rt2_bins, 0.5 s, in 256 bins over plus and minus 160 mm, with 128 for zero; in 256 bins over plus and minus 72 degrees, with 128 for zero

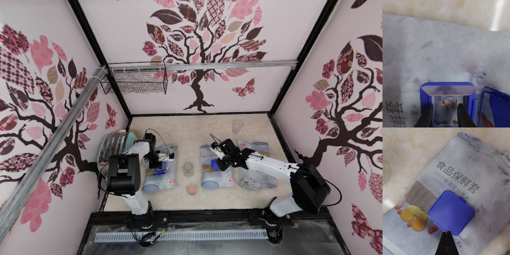R 273 -82 98, 37 30 -88, 64 -77 0, 0. L 291 270 42, 3 -20 -98, -99 -12 -1, 29. Camera -139 61 914, 64 1 -77, -2 -100 -3

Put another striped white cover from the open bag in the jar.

0 128 128 128 128 128 128 255 128 128 145 128 129 128 175
